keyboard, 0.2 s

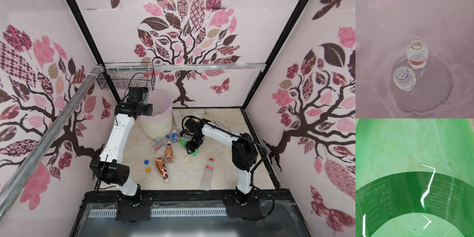R 86 794 391, -20 97 -15, 63 25 73, 58. L -187 557 545, 10 70 71, 99 3 -17, 42. Camera 897, -1 77 64, 100 1 0

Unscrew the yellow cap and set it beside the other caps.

R> a2 r1 w3 i1 q5 j2 x10 L> d5 r9 s20 i2 e2 j1 z4
